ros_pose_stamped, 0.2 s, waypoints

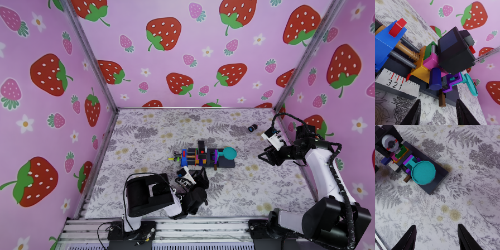R 274 -288 193, 41 50 -76, 64 -75 -15, 52. L 238 2 87, 95 -27 -18, -3 -65 76, 44. Camera -123 66 883, 64 0 -77, -1 -100 0
right_pose: {position: {x: 0.2738, y: -0.2878, z: 0.1930}, orientation: {x: -0.890, y: -0.300, z: -0.291, w: 0.182}}
right_gripper: {position: 0.0522}
left_pose: {position: {x: 0.2381, y: 0.0019, z: 0.0870}, orientation: {x: 0.734, y: 0.230, z: 0.535, w: 0.348}}
left_gripper: {position: 0.0440}

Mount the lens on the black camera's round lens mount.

right_pose: {position: {x: 0.3011, y: -0.2998, z: 0.1967}, orientation: {x: -0.918, y: -0.219, z: -0.274, w: 0.188}}
right_gripper: {position: 0.0512}
left_pose: {position: {x: 0.2496, y: 0.0234, z: 0.1223}, orientation: {x: 0.746, y: 0.201, z: 0.555, w: 0.307}}
left_gripper: {position: 0.0446}
